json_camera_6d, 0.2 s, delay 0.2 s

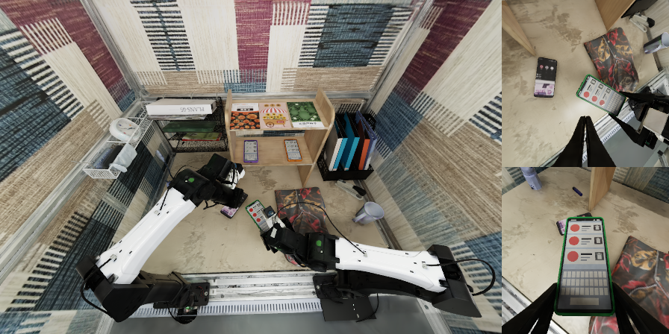R 72 233 631, -37 -5 93, 82 -48 31, 70. L -43 122 606, 46 35 82, 84 13 -53, 0. Camera 799, -1 -63 -78
{"right": {"position": [0.072, 0.233, 0.631], "rotation": [-0.429, -0.877, -0.217, 0.823, -0.479, 0.307], "gripper": 0.070}, "left": {"position": [-0.043, 0.122, 0.606], "rotation": [0.294, -0.927, 0.232, 0.840, 0.135, -0.526], "gripper": 0.000}}

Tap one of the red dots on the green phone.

{"right": {"position": [0.065, 0.201, 0.618], "rotation": [-0.472, -0.833, -0.290, 0.728, -0.554, 0.404], "gripper": 0.055}, "left": {"position": [-0.021, 0.121, 0.598], "rotation": [0.330, -0.927, 0.177, 0.774, 0.158, -0.613], "gripper": 0.000}}
